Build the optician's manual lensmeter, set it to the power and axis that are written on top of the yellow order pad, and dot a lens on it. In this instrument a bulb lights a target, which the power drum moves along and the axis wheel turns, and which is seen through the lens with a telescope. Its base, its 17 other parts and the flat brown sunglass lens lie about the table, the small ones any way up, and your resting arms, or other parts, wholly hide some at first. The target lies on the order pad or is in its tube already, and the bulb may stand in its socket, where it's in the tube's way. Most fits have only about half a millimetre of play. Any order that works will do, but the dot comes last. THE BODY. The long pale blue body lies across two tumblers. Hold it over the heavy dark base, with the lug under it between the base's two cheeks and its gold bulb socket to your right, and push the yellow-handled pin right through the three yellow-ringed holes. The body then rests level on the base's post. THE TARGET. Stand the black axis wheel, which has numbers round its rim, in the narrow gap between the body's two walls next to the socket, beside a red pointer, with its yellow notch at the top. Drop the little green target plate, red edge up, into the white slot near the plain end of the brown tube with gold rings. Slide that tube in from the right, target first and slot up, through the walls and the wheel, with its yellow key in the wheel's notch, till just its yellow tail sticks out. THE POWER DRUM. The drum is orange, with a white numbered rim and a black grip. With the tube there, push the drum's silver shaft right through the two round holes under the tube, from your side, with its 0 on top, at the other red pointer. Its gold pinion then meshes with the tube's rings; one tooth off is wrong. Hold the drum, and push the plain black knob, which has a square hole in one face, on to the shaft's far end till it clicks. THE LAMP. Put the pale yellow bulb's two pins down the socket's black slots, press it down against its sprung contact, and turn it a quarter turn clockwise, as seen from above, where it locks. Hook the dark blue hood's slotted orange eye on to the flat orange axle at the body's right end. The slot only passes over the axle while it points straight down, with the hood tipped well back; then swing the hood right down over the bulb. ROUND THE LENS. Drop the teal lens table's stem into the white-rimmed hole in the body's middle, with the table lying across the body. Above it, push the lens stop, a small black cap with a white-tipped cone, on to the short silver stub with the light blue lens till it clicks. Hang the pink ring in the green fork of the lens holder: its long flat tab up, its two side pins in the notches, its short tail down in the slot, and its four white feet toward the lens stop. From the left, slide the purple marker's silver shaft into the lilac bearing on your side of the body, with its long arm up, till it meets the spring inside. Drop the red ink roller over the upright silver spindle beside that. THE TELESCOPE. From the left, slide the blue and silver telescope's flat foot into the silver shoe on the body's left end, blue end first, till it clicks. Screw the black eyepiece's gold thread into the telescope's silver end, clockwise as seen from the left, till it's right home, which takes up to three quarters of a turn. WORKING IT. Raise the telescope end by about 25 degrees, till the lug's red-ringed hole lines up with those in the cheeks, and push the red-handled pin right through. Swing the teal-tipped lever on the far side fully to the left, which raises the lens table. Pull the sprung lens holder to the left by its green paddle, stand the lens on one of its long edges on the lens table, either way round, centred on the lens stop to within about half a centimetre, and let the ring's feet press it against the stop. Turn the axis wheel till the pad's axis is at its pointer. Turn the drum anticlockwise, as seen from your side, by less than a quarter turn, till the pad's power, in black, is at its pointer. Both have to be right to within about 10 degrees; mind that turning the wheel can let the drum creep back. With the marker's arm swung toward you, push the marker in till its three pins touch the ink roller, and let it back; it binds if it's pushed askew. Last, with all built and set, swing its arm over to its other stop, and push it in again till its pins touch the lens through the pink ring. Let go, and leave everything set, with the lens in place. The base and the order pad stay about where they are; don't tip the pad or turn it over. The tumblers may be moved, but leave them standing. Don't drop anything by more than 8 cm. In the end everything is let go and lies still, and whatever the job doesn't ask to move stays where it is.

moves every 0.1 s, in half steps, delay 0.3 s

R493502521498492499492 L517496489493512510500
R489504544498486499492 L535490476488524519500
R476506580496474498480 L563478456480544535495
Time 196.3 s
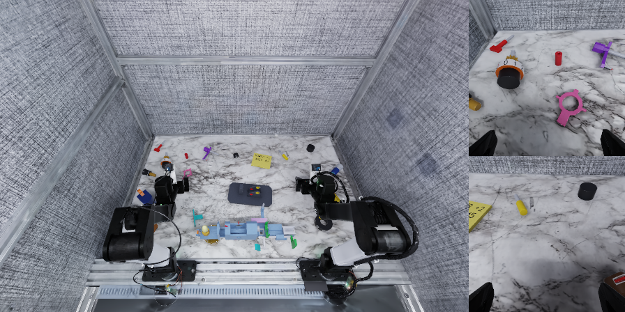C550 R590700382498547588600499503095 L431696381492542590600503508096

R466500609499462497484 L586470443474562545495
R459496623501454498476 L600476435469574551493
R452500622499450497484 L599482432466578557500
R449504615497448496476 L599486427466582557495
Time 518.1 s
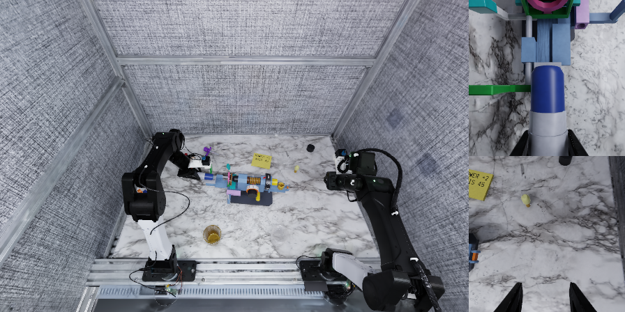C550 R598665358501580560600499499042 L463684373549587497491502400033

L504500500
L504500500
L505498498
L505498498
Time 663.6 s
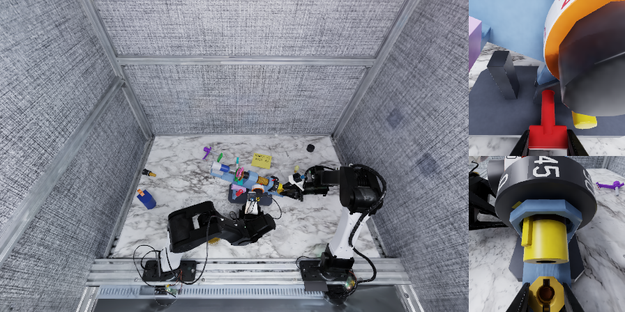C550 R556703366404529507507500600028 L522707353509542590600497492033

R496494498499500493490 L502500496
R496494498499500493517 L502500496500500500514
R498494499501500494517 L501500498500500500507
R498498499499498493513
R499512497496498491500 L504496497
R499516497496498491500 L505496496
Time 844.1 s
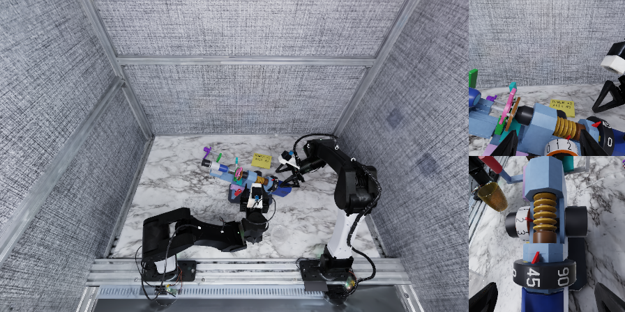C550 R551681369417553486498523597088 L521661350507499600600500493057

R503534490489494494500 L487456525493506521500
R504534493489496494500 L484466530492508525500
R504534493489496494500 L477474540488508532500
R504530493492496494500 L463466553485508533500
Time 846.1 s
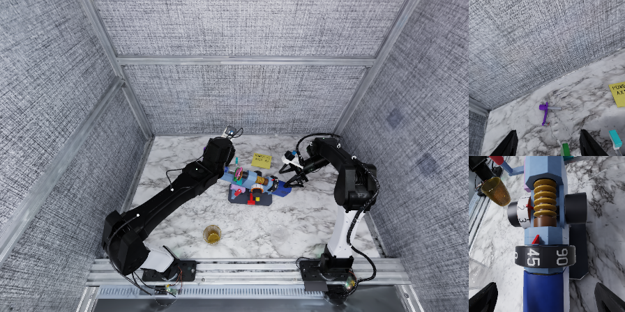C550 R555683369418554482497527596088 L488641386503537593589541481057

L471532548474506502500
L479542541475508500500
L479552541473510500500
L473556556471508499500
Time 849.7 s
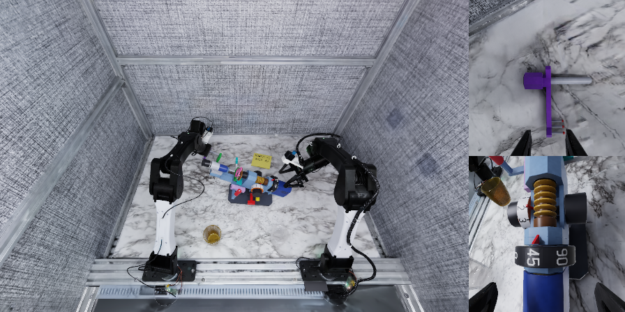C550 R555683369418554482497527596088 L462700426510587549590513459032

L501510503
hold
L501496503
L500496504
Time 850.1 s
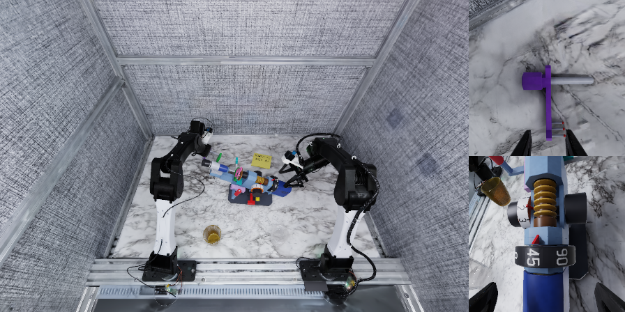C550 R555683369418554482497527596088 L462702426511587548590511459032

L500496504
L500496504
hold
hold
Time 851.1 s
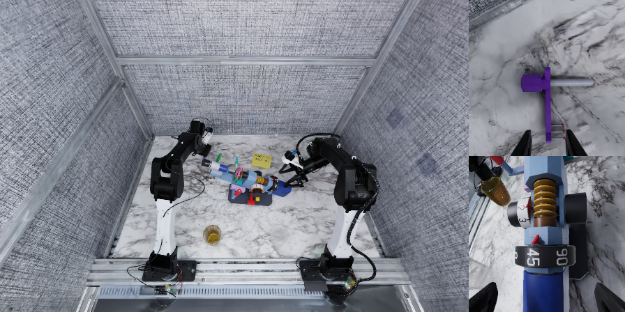C550 R555683369418554482497527596088 L462703427511587548590511459032

L502520517
L502522513
L502524510
L503522508
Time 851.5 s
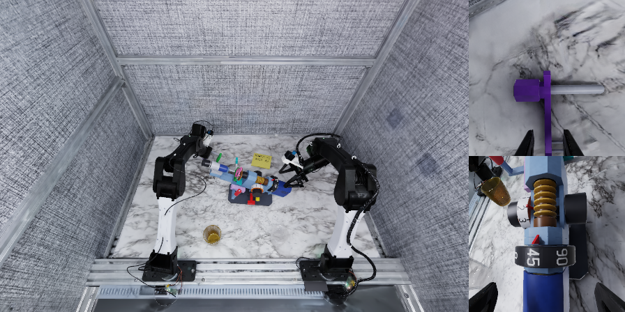C550 R555683369418554482497527596088 L462710429512587548590511459027

L504518509
L504514509
L504510509
L503504506
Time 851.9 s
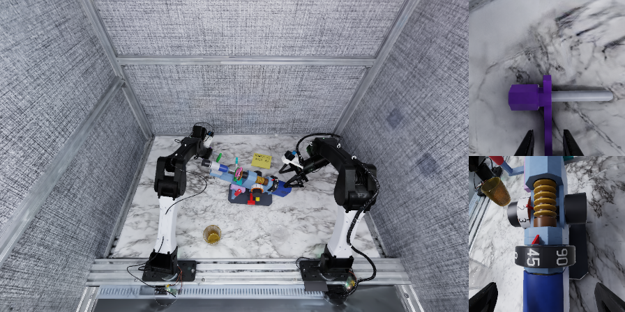C550 R555683369418554482497527596088 L463714430512587548590510459027

L504502505
L503498504
L503498504
L504500502
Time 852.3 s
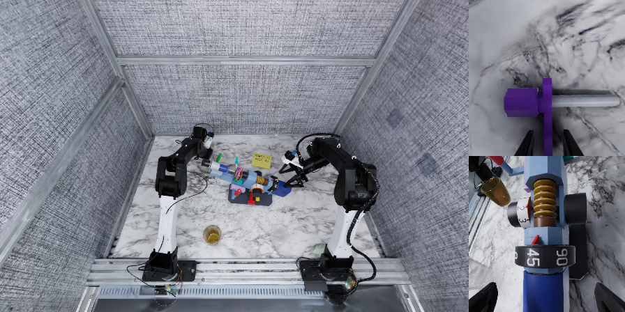C550 R555683369418554482497527596088 L463715431512587548590510459027

hold
hold
hold
hold
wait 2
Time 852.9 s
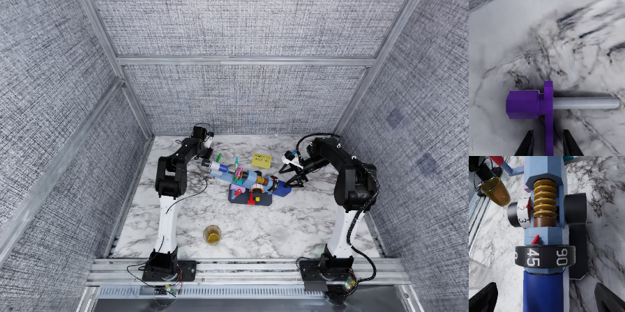C550 R555683369418554482497527596088 L463715432512586549590511459027

L501502498500500500473
L500502500500500500473
L498502499499500502490
L499502497499500502494
L499502497499500502494
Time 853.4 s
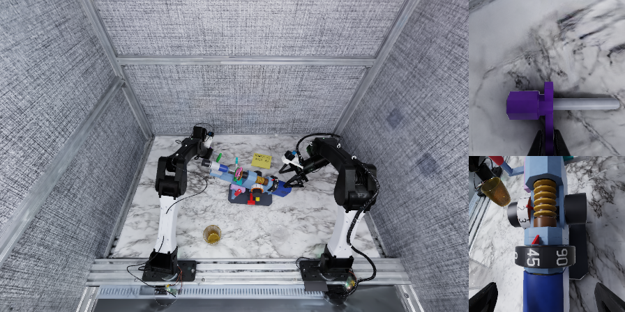C550 R555683369418554482497527596088 L463715432512586549591510459009

L498502499499500502494
L498486499
L498470499
L496446498
L496426498
L498438495
L497454492
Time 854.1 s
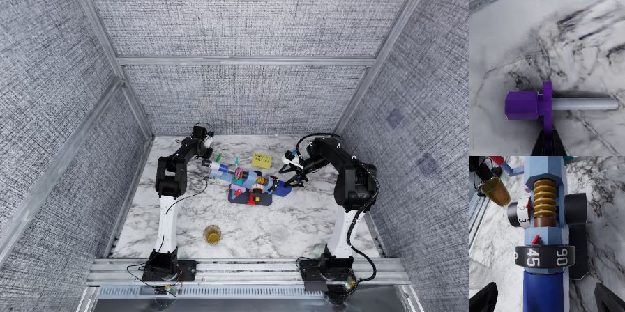C550 R555683369418554482497527596088 L463714432512586549591510459007

L497468489
L497468492
L497466496
L498464499
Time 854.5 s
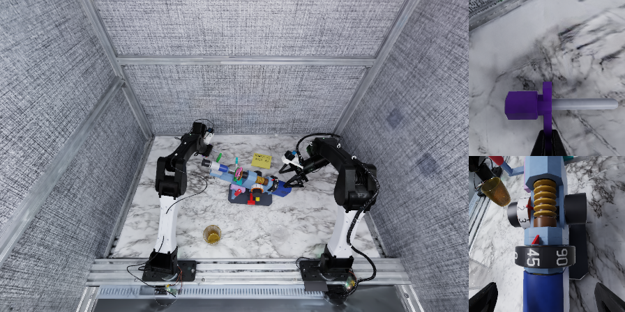C550 R555683369418554482497527596088 L463710432512587548591510459007

L497464501
L498464504
L498468504507500499494
L500474504
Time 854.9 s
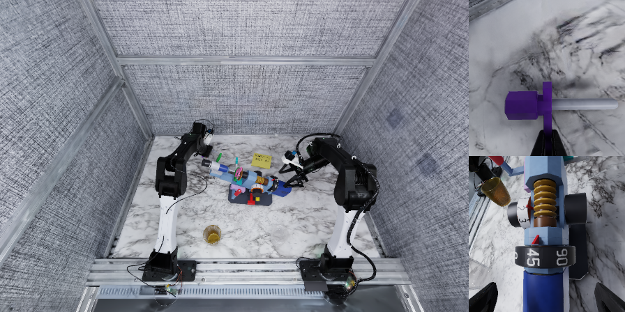C550 R555683369418554482497527596088 L463710431512588546591509459007

L501486503
hold
L500512500
L500512500
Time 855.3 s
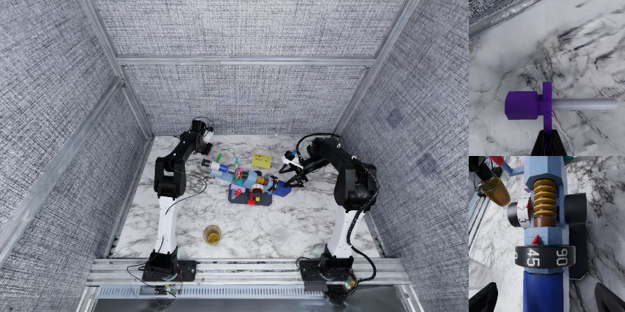C550 R555683369418554482497527596088 L463705431512586549591510459007

L500512500
L500512500
L500512500
L501512498
L499512497
L499512497
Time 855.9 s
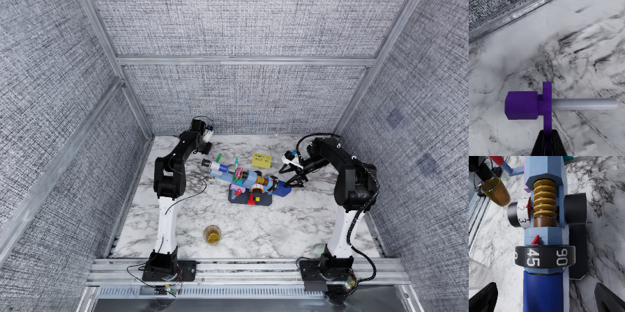C550 R555683369418554482497527596088 L463704432512586550591511459007

L501508498
L501506498
L501506498
L500506500
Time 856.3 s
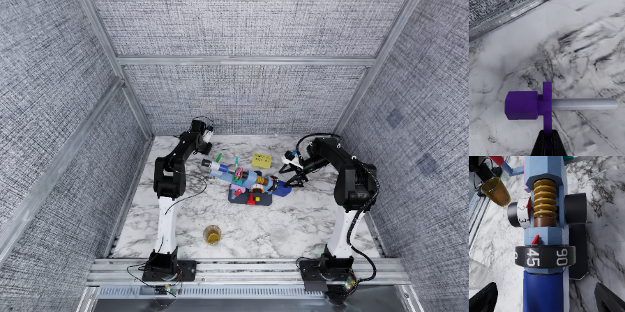C550 R555683369418554482497527596088 L463705432512586549591511459007

L500506500
L500506500
L500506500
L501504498
L501504498
L500504500
L500504500
L500504500
R492494498515498501500 L510482489497496494494
R484486496529494504500 L517460480497492489494
R475478492550492508494 L528422463493486478494
R467462490567488510494 L538382448493480469494
R469456495573488511494 L549342437494478463494
R471458503573488511500 L555320434496476460494
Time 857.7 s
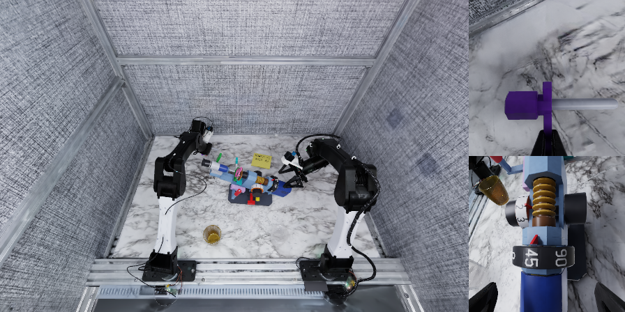C550 R554684369418555484496523597087 L463705431513587548592508461007

R476468508566488512500 L557324426494472456494
R478476507560490511500 L558340420488470453494
R478474507558490510495 L562358406479468449494
R478470504556490509495 L568368400474466446494
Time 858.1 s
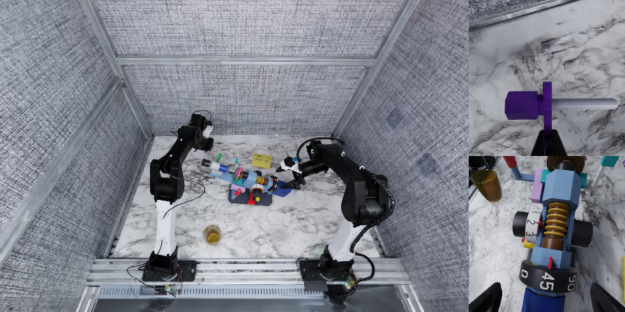C550 R550678366416554495491494599080 L469689424521586547595493471007

R477466506558488510495 L572380393471462442494
R478466504558488510500 L574390388468462440494
R478468504560488511495 L571406390467464442494
R477466501562488512500 L564428396464466447494
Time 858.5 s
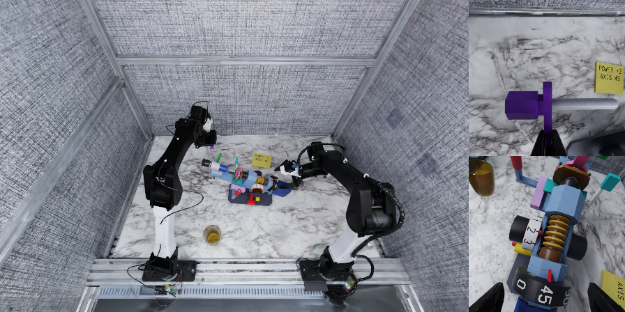C550 R547677365414551503487473595075 L478671413533583545594470487007

R474460502568486513495 L560446403461468450494
R472456501571484515500 L558454406459470454494
R470450502580482515494 L554454413461472457494
R468448501586482516500 L549452419466476462494
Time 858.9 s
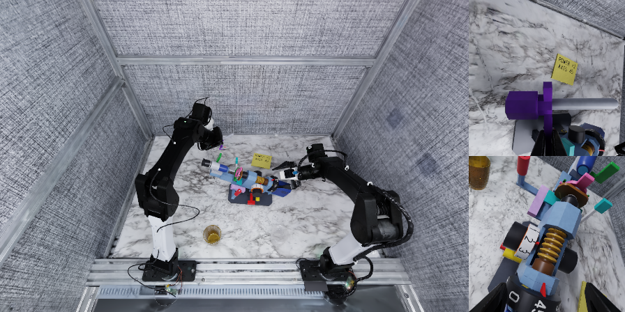C550 R544674364411546509484452586070 L489659400546579541584446508007

R463440501596480519493 L556444410459474458494
R462434500604480521495 L564438398452472454494
R460428499612478523492 L574434383442470452494
R460422499616478524495 L579430374434468450494
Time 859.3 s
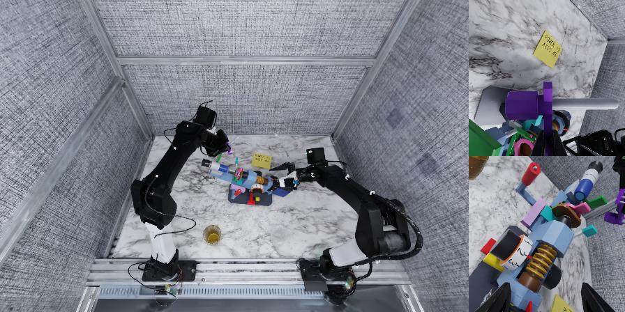C550 R540671363408536514482428567062 L497655389556576534570435529007

R459418497618478525492 L578430372426468452494
R460414495619478526495 L578432372419468456494
R461420493619480526492 L551450407438478468494
R462426491618482528495 L523468440458484480494
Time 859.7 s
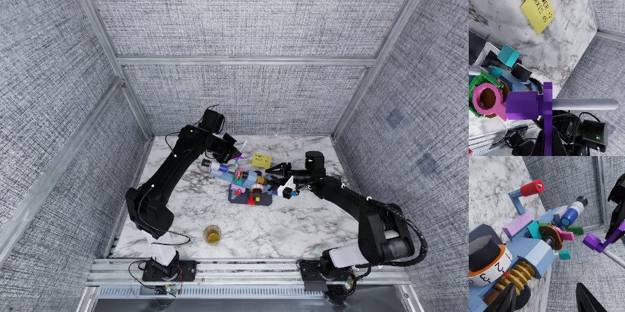C550 R534667361403520515485406530053 L510648374567570524550433555007

R464428486618482528492 L501480469477490488494
R466424482618484530495 L494484481486494493494
R480432483594492524500 L494482481492498494494
R490436488569498520500 L495478484497500494494
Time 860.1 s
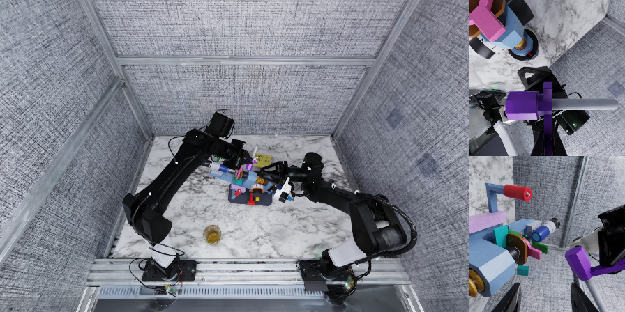C550 R527660361400503507496402483044 L519642362575565514535444575007

R499442493548504516500 L494480486
R500454500534506513500 L495486488
R499464502526508511500 L497496494
R498468504520508510500 L499504497
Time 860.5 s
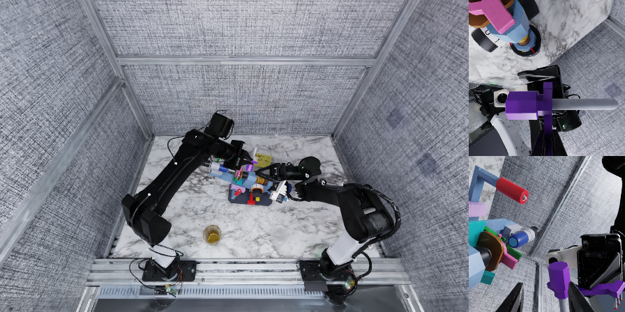C550 R524656359400495497506412452040 L519641361576564513532446578007

R499474506516508508500 L498508499
R499478506512508506500 L499506502
R501484507508508506500 L499506502
R500490504504504505500 L501506503
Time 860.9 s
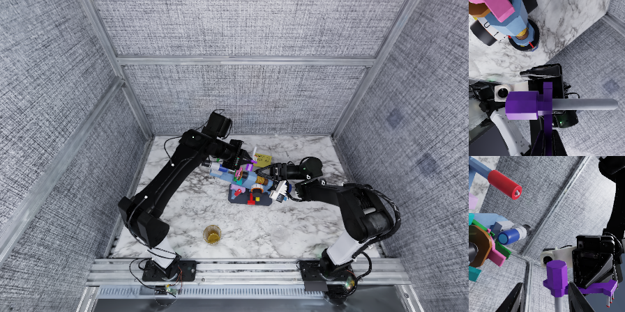C550 R524653358400492496508417445040 L518639359577562512531446578007

R501494503 L501504503
L501504503
L501504503
L501504503
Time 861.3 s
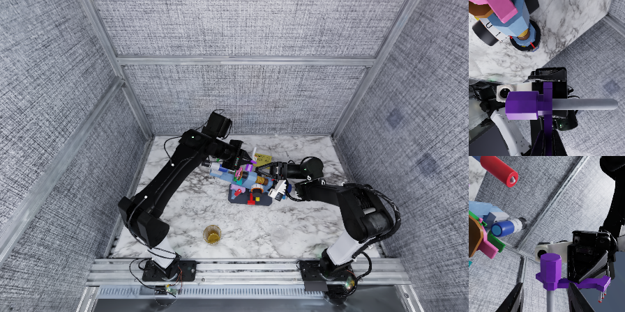C550 R524651359401490499509420440040 L518640359577563512532446578007

L501504503
R499504502 L501504503
R499504502 L501504503
L501504503
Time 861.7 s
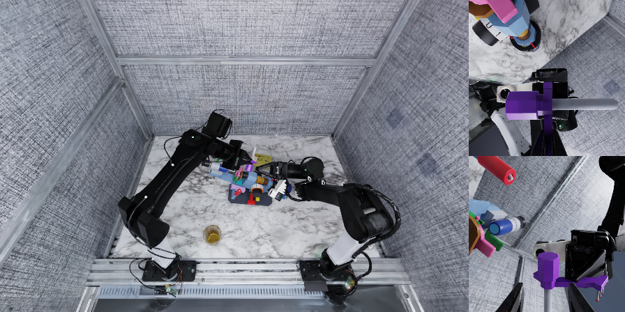C550 R524650359401489499509421440040 L518640359577563512532446578007

L501504503
L502504501
L502504501
hold
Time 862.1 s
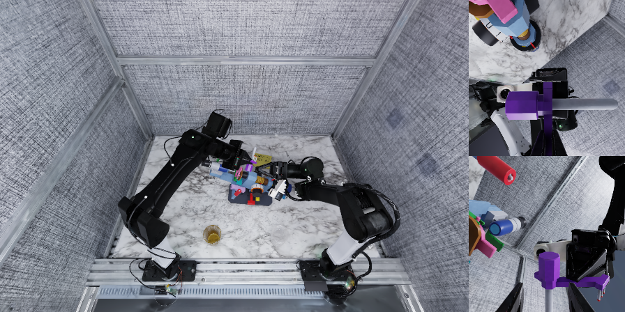C550 R524650359401489499509420441040 L518640359577563512532446578007

R490500497
R479496496
R471494496500502500500
R470492498
R481492501502506501500
R486488502504506500500
R487486502506506501500
R485484499506504501500
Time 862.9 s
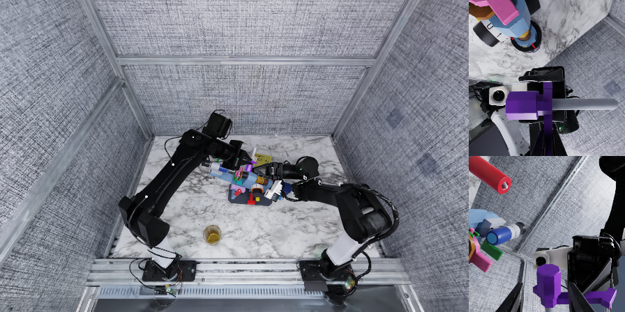C550 R519651358401490498510418443040 L518640359577563512532446578007

R484482496508502502500
R484482496508502502500
R483482498508502502500
R489486499506502501500
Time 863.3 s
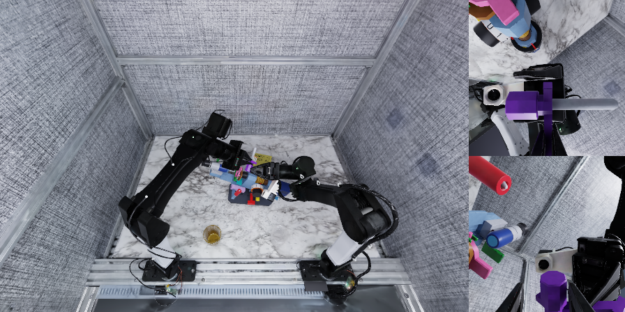C550 R516651359400490499509418444040 L518640359577563512532447578007

R494488499506502501500
R500492500
R501492498
R501490498
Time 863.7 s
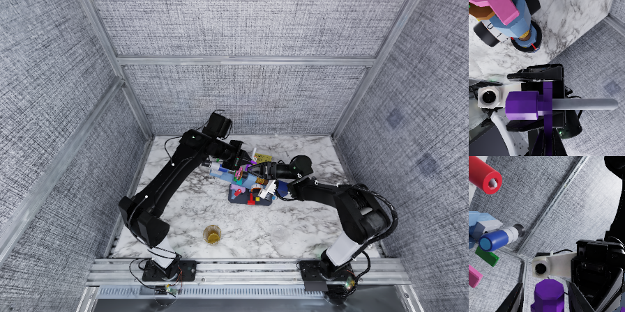C550 R514650358401490499509418443040 L518640359577563512532447578007

R501490498
R502490496
R500492496
R500492496
R500492496
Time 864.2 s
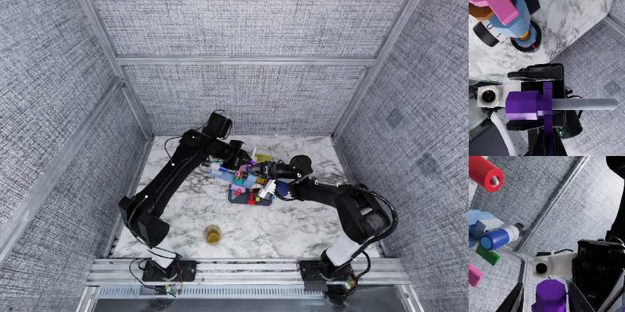C550 R514650359401490499509419442040 L518640359577563512532446578007

R502492496
R501496498
hold
hold
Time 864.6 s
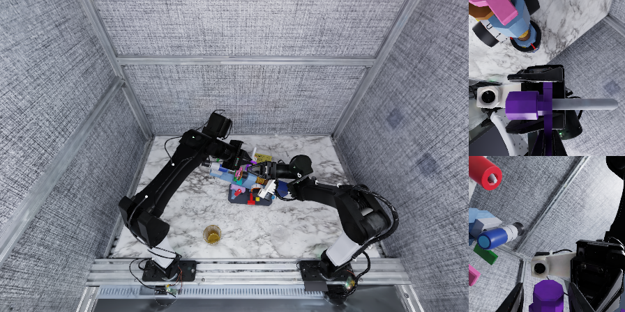C550 R513650359401490499509420441040 L518640359577563512532446578007

hold
R500502500498500499470
R500502500498500499470
R500500500500500500484
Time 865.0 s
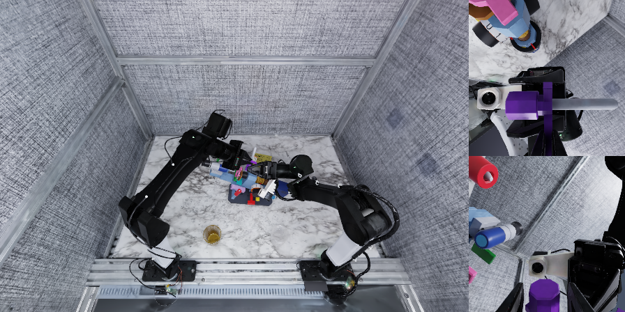C550 R514649358401489499509420440040 L518640360577563512532446578007

R501500498500500500487
R501500498500500500487
R501500498500500500487
hold
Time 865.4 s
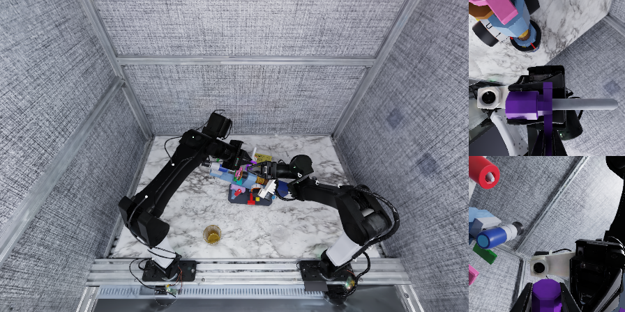C550 R514649359401490500509420441023 L518640359577563512532446578007

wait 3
L499500502500500500514
L499500502500500500513
L500500500500500500511
hold
R499506502
R499506502
R499506502
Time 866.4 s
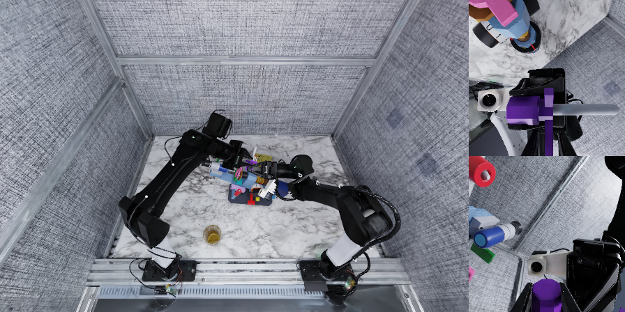C550 R514649358401489500509420441023 L518640360577563512532446578019

R499506502
R499504502 L483484498
R499504502 L464470495
R500504500 L448456491
R499504502 L443446484
R499504502 L462460478
R500504500 L480478474496504500500
R500504500 L492490473493504501500
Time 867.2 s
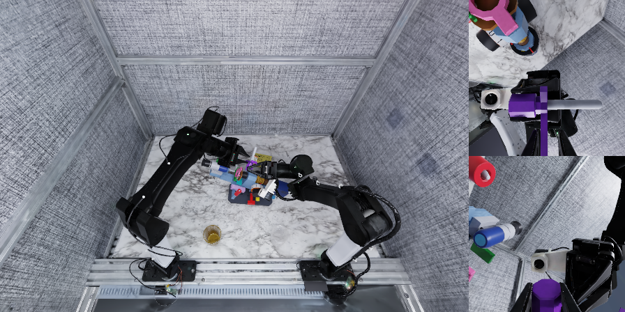C550 R514649358401489500509420441023 L513637361576563515530445578019

R499504502 L496490478496504500500
R500504500 L496488482
R500504500 L497484485
R500504500 L498486487
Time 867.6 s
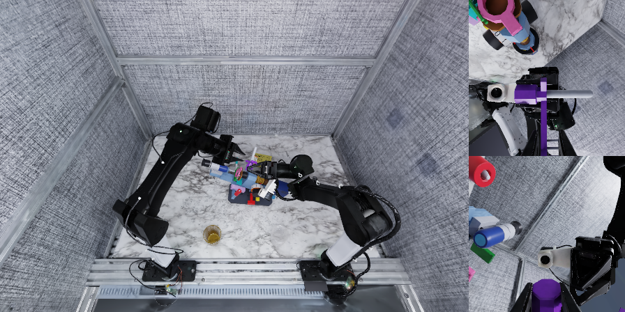C550 R514649358401489500509420441023 L510635361576564514531446578019

R500504500 L499488488
R500504500 L499494493
L498496495
L499494497
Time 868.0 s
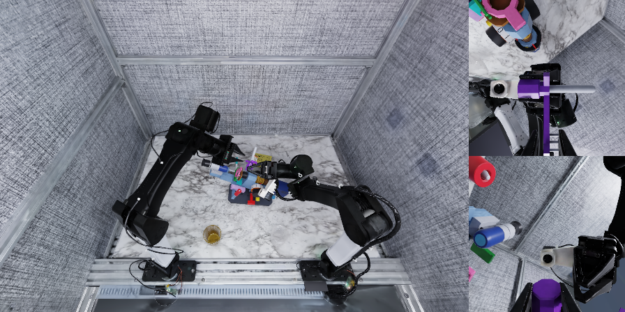C550 R514649358401489500509420441023 L509634359576564513532446578019

L499494497
L498494499
L498494499
L498494499
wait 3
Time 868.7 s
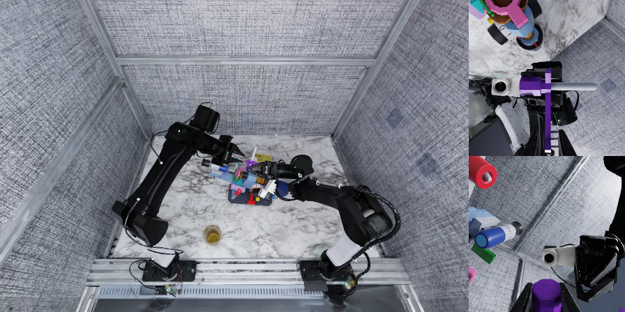C550 R514649358401490500509420441023 L509633358576563512532447579019

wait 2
R486494509492512507490 L479510501511500506500
R473488517482524513490 L454518501522500509500
R452478527467546524490 L416534501540498523500
R439464538456562533490 L389546510555498533500
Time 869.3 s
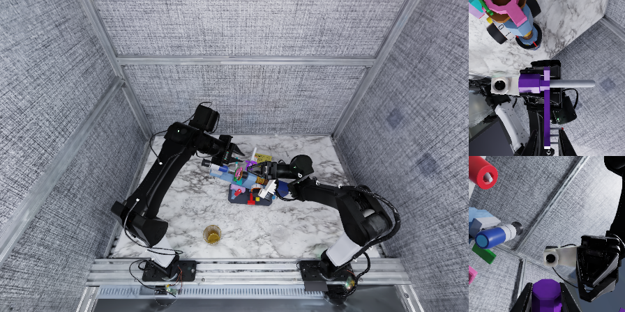C550 R514649358401490500508420441023 L509633358577563512532446578019

R443456540454570537490 L375552518562500541500
R455446542455572539490 L371556523565502548500
R472446540460570538490 L371560527562504555500
R480444535464566540490 L369562526558506562500
